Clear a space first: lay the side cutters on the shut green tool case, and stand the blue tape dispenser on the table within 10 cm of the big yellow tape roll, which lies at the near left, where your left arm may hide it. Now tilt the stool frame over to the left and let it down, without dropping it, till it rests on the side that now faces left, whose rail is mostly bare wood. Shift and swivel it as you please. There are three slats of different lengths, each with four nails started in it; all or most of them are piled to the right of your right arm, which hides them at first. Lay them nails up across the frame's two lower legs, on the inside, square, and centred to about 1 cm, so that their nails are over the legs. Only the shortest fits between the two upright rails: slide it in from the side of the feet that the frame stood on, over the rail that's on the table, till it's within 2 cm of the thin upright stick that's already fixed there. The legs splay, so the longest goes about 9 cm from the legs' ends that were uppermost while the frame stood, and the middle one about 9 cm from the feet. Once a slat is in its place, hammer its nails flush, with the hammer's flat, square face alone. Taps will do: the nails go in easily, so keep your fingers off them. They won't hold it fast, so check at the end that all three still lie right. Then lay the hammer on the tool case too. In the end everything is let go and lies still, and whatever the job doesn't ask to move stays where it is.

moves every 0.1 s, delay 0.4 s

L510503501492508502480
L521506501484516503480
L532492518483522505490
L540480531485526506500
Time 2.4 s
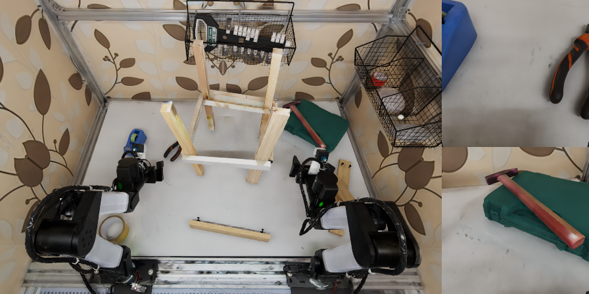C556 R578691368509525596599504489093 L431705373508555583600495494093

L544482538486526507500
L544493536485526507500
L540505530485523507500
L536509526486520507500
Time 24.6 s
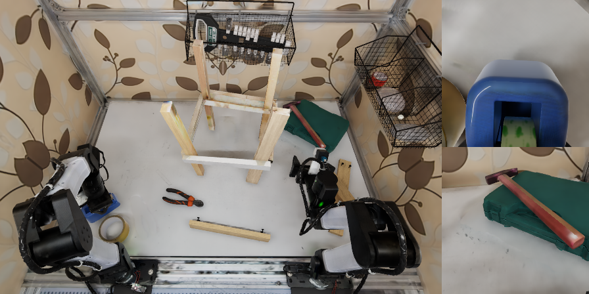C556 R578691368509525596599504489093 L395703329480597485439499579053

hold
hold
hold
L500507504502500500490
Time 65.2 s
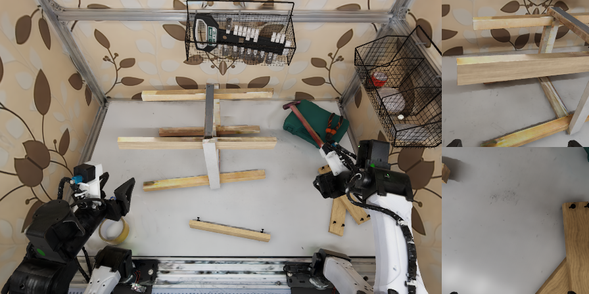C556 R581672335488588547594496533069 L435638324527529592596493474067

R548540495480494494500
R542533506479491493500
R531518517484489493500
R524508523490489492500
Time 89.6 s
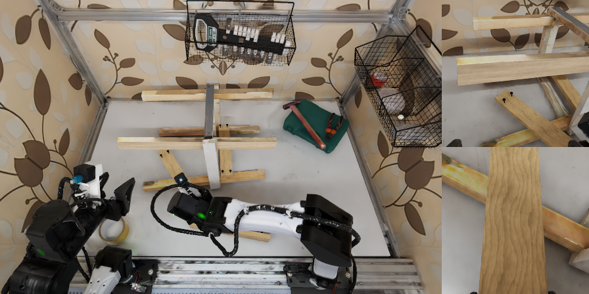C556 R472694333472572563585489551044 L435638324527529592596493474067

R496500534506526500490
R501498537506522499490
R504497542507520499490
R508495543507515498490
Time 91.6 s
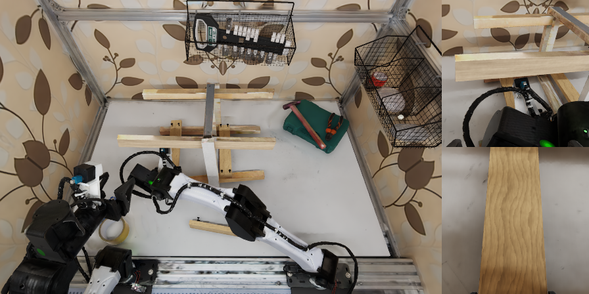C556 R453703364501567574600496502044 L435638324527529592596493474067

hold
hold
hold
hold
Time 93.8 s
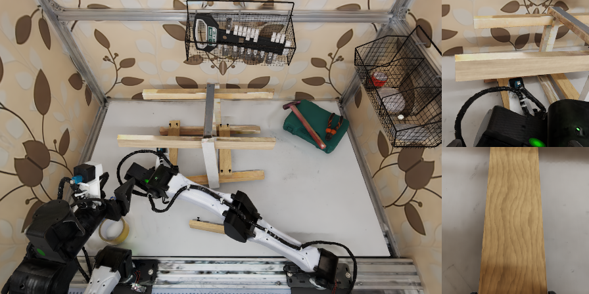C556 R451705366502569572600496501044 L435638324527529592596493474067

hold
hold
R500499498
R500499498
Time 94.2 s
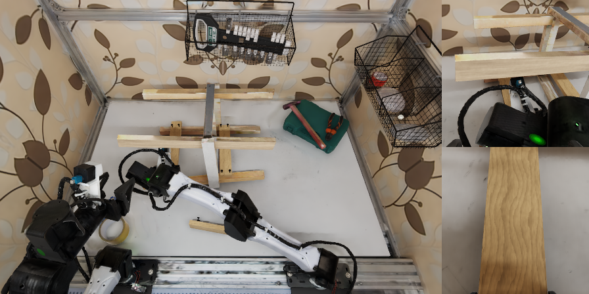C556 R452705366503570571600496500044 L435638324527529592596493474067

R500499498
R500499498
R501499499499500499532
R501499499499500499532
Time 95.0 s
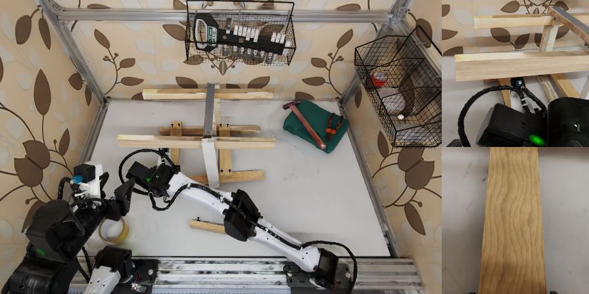C556 R452705366503570572600496500060 L435638324527529592596493474067

R500508500
R499505500
R498501501
R498500501
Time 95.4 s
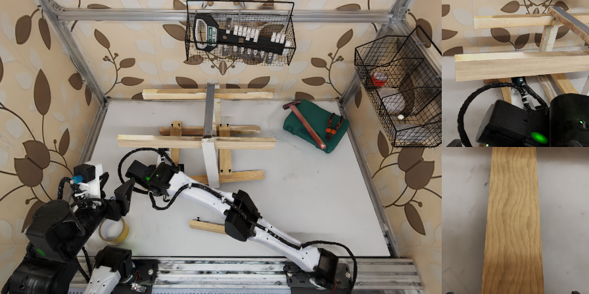C556 R452704366503570572600496500074 L435638324527529592596493474067

hold
hold
hold
hold
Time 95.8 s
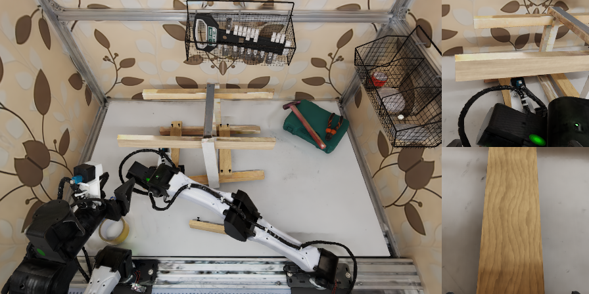C556 R452705366504570571600495500074 L435638324527529592596493474067

hold
R500492493508502502500
R500484487517504504500
R500476466519502503500
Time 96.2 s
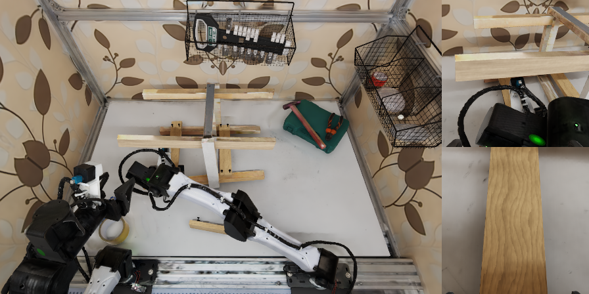C556 R452705366503570571600496500074 L435638324527529592596493474067

R500500500500500500500
R500500500500500500500
R493507507495499502500
R508511502496500496500
R505504500497499497500
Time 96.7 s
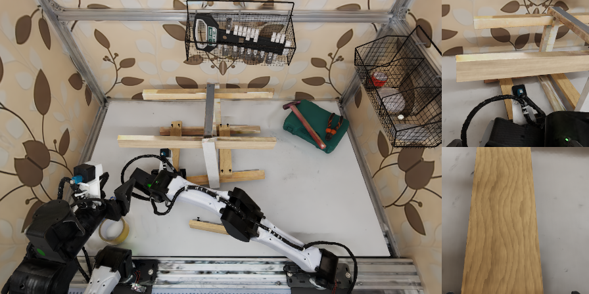C556 R455709364508565576600491497074 L435638324527529592596493474067

R503503498497499497500
R503503498497499497500
R505498497497499496462
R507493497497499496462
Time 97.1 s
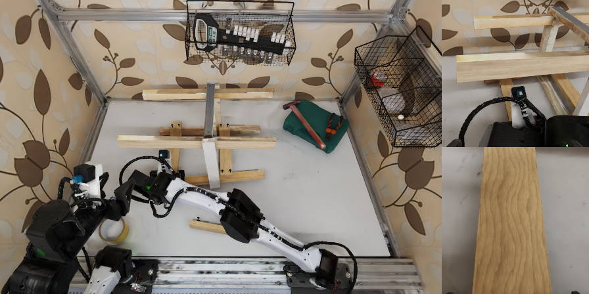C556 R453709365506565576600494498074 L435638324527529592596493474067

R503487498498499498480
R499482500499499500492
R499482500500499501492
R499485502501500501492
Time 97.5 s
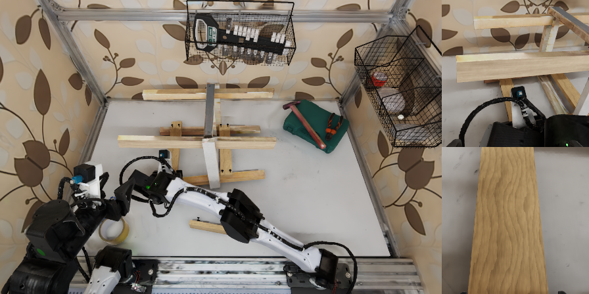C556 R454709364507566575600491498051 L435638324527529592596493474067

R500487502
R500486502
R500487503
R499487503503500502490
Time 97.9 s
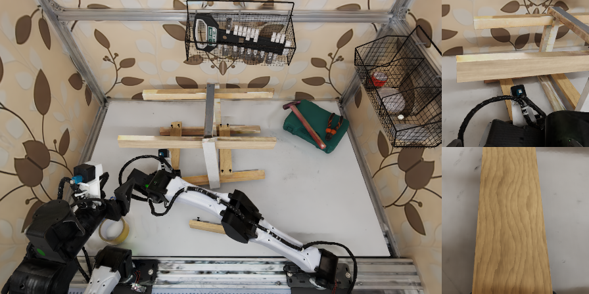C556 R454708363507568573600490499044 L435638324527529592596493474067

R499488503503500502490
R499488503502500502490
R500486502
R499484502
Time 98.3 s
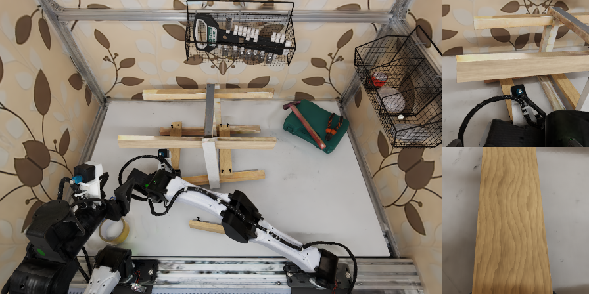C556 R454708363508568573599490499044 L435638324527529592596493474067

R499485502
R499486502502500502490
R498487502502501503490
R497489502502501503490
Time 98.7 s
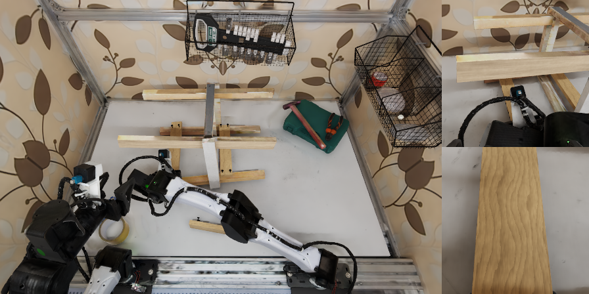C556 R454709364508568573599489499044 L435638324527529592596493474067

R498495501
hold
R500503500
R500503500
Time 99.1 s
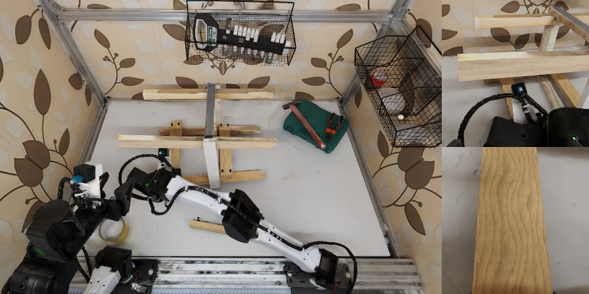C556 R454707364508568573599489500044 L435638324527529592596493474067

R500503501
R500503501
R500502500
R500502501
R500502500
R500502500
R500502500
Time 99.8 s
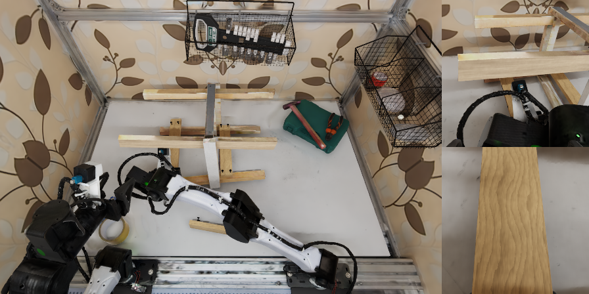C556 R454705364507567574600491499044 L435638324527529592596493474067

R498505502501500501490
R496508503501500503490
R497512504
R500511503
R500505503
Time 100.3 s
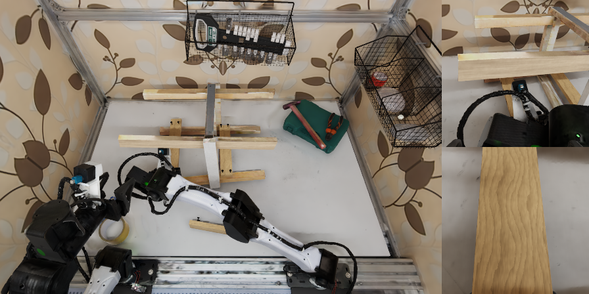C556 R454705364506567574600492499044 L435638324527529592596493474067

R500502503500501502490
R501501502
R501501502
R502504501
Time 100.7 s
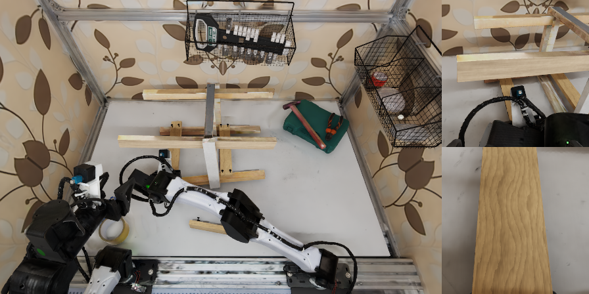C556 R453709364506567574600492499044 L435638324527529592596493474067

R502503501
R502504501
R502504501
R501503501
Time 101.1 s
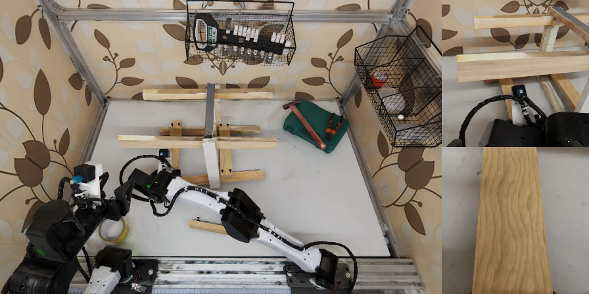C556 R453709365506566575600494498044 L435638324527529592596493474067

R501504500
R500503499
R500504499
R500504499
R500504499
R500504499
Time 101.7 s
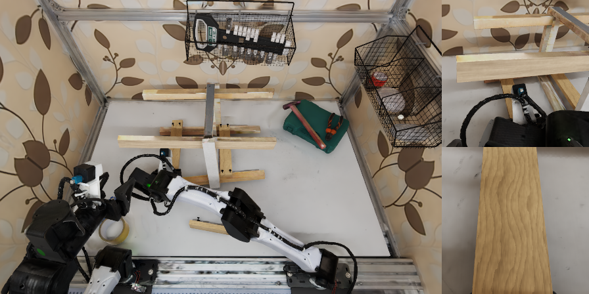C556 R453709365506566575600494497044 L435638324527529592596493474067

R500504499499499499532
R500503499499499499532
R500503499499499499520
R500503499
R500503499
R500503499
R500503499
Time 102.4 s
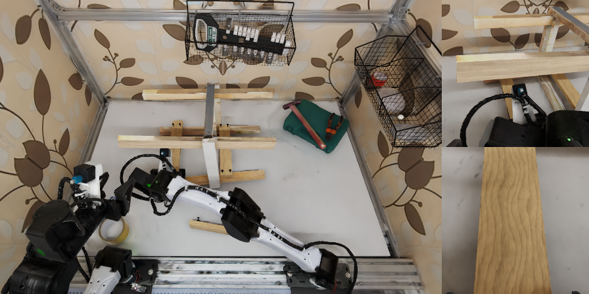C556 R453709365506566575600494497074 L435638324527529592596493474067

R500503499
R500503499
R500503499
R500503499
R500503499
R500503499
R500503499
R500503499
R500503499
R500503499
R501502499
R501502499
R501502499
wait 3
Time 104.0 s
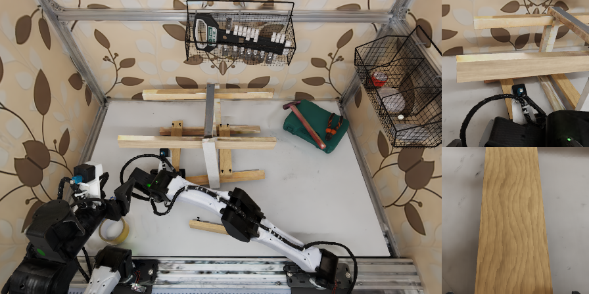C556 R453709365506567574600494498074 L435638324527529592596493474067

R501494499
R503489498500500498500
R501484500501501500500
R499478501502502502500
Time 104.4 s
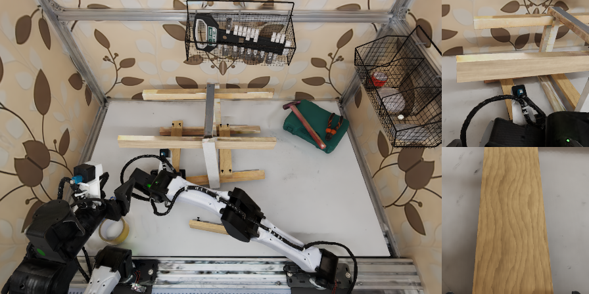C556 R453710365506567574600493498074 L435638324527529592596493474067

R498479497503502503500
R500487490503502501500
R504492484503502499500
R502482481505502501500
R498469476508502504500
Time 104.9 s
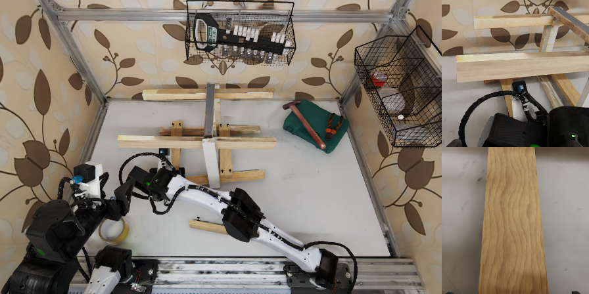C556 R453705365505566575600495498074 L435638324527529592596493474067

R497469471508501504500
R496468467509500504500
R495468465509499503500
R498467461507495499500
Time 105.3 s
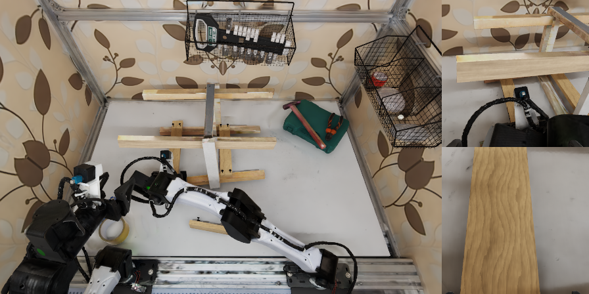C556 R455708362509566575599491497074 L435638324527529592596493474067

R502467458505491495500
R521464451500484485500
R535461447496477478500
R545456448490472475461
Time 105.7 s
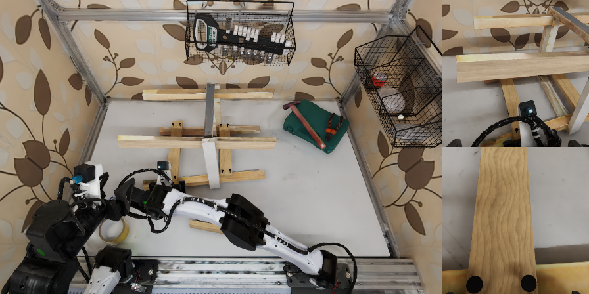C556 R455707353508563577599490498074 L435638324527529592596493474067

R545456450486469475461
R545462454482467475480
R548471454479465474500
R552483455477463474500
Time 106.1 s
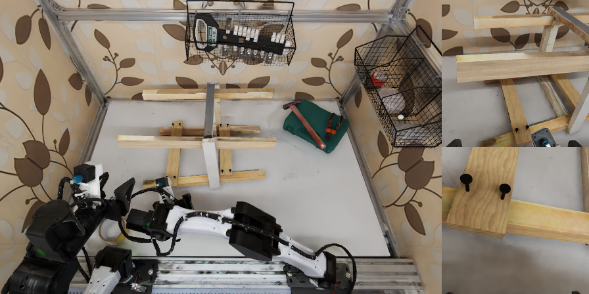C556 R464703335508565576594470516065 L435638324527529592596493474067

R555490456476462475500
R558498459477462477500
R559502462477462480500
R557509471480468483500
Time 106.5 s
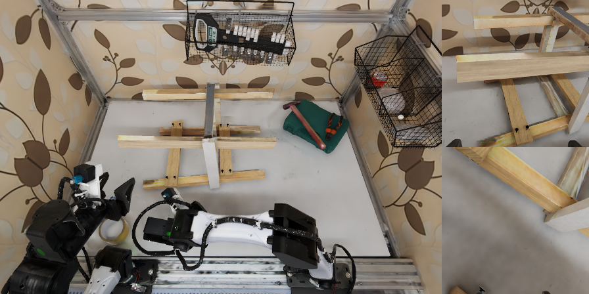C556 R477693323503574567578456545036 L435638324527529592596493474067

R553514479482473486500
R542515488487481489500
R533515493490487492500
R516507495494491497500
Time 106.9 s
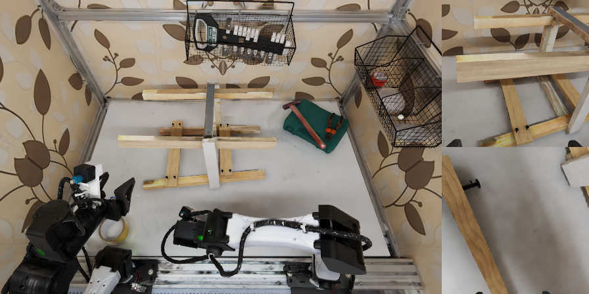C556 R496693311503587549545455577036 L435638324527529592596493474067

R505500497496495500500
R498494498498497502500
R497493499499498503500
R498493499499499503500
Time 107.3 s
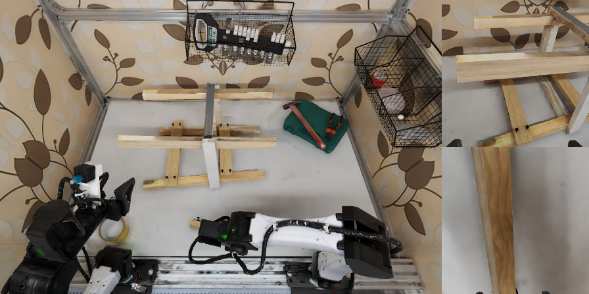C556 R514700306509593536520463591036 L435638324527529592596493474067

R498493499
R499494499
R500496500
R500497500
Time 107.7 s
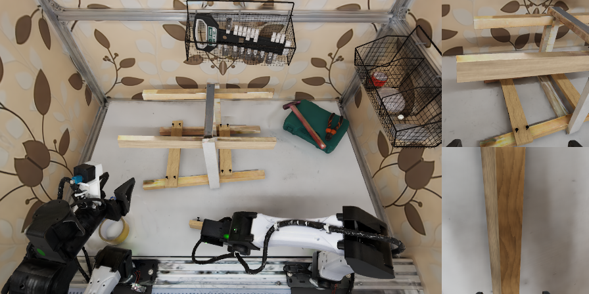C556 R515701306509594534517465592036 L435638324527529592596493474067

hold
hold
R499498500
R499498500
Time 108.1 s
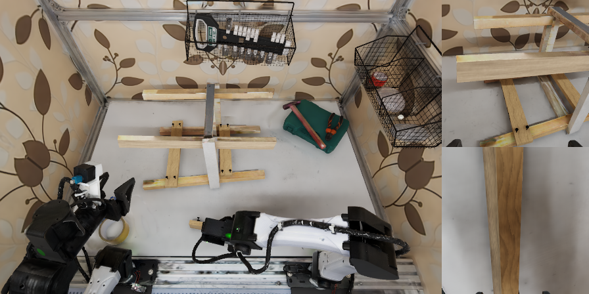C556 R514700306506594534517466592036 L435638324527529592596493474067

R498498500
hold
hold
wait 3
R496510503501500501500
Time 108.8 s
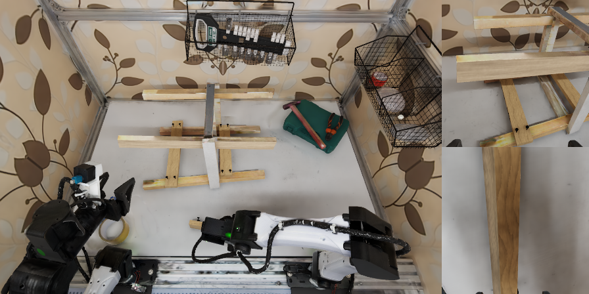C556 R514699306506594534518466592036 L435638324527529592596493474067

R493520506501499503500
R498529505501500501500
R506537504500501498500
R508532500499502496500
R506524497499502497500
R502514494
R501511490
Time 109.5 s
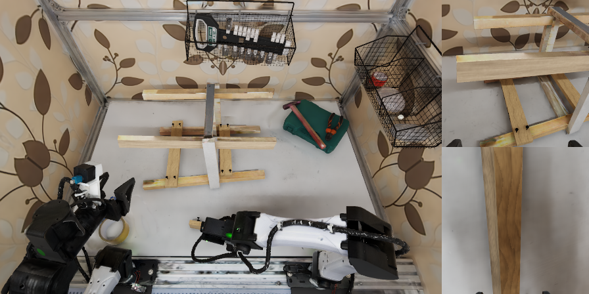C556 R513703306504594534518466592036 L435638324527529592596493474067

R502509487
R502509485
R502508485500500497500
R502508486500500497500
